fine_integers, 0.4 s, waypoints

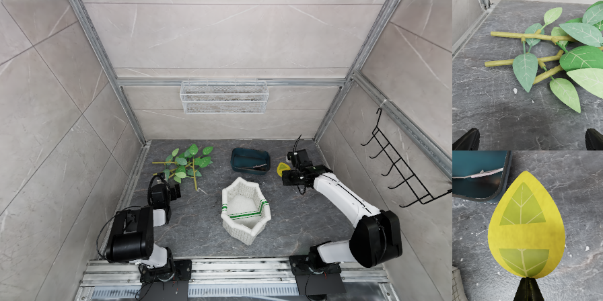R 336 -245 147, 48 2 -88, 1 -100 -2, 3. L 361 358 61, 84 18 -51, 18 -98 -3, 93. Camera -127 77 902, 65 -3 -76, -4 -100 1
33607,-24482,14723,-30233,-6,-7644,263,36118,35836,6130,-26194,-2179,-14876,9320

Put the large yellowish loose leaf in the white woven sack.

29605,-20900,17800,-29980,-228,-7047,0,36122,35837,6138,-26191,-2179,-14880,9320
